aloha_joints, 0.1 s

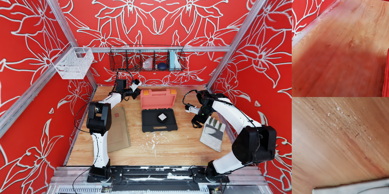R joints 5 94 77 -72 1 -43, 288 -285 118, -1 -2 -100, 73 -68 0, 96. L joints -6 125 94 -1 54 27, 533 97 156, 38 -87 -32, -91 -41 1, 0. Camera -59 63 787, 65 1 -76, 0 -100 -1
[-0.113, 2.189, 1.635, -0.020, 0.943, 0.468, 0.00, 0.092, 1.649, 1.345, -1.262, 0.022, -0.744, 0.99]

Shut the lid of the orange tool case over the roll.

[-0.113, 2.189, 1.635, -0.020, 0.943, 0.468, 0.00, 0.075, 1.623, 1.345, -1.294, 0.004, -0.728, 1.00]
